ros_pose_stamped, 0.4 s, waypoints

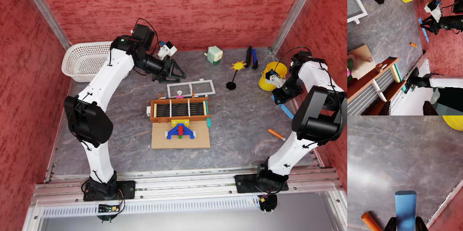R 326 -440 95, 7 -8 -99, 42 -90 11, 18. L 343 4 267, -9 -83 -55, -28 -51 81, 35. Camera -133 34 831, 49 0 -87, -5 -100 -2
right_pose: {position: {x: 0.3261, y: -0.4395, z: 0.0953}, orientation: {x: 0.974, y: 0.219, z: 0.026, w: 0.048}}
right_gripper: {position: 0.0183}
left_pose: {position: {x: 0.3427, y: 0.0036, z: 0.2673}, orientation: {x: 0.869, y: -0.145, z: 0.026, w: 0.473}}
left_gripper: {position: 0.0349}

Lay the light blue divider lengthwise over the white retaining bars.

right_pose: {position: {x: 0.3317, y: -0.3339, z: 0.1663}, orientation: {x: 0.869, y: 0.483, z: 0.082, w: 0.062}}
right_gripper: {position: 0.0000}
left_pose: {position: {x: 0.3480, y: -0.0167, z: 0.2636}, orientation: {x: 0.861, y: -0.145, z: 0.029, w: 0.487}}
left_gripper: {position: 0.0356}
